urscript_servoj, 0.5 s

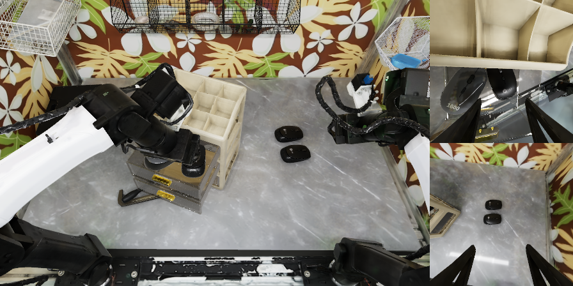R joints -8 61 67 -57 -10 -13, 283 -308 241, 62 9 -78, 14 -99 0, 77. L joints -45 76 81 -69 1 -27, 213 89 235, 29 -32 -90, -34 -91 22, 71. Camera -149 17 761, 60 0 -80, 0 -100 0
servoj([-0.1442, 1.0723, 1.1617, -0.9932, -0.1770, -0.2199]) # right
rq_move(48) # right
servoj([-0.7894, 1.3235, 1.4138, -1.2029, 0.0234, -0.4777]) # left
rq_move(64) # left

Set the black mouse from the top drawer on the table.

rq_move(47) # right
servoj([-0.8229, 1.2986, 1.2640, -1.0204, -0.0031, -0.5065]) # left
rq_move(61) # left
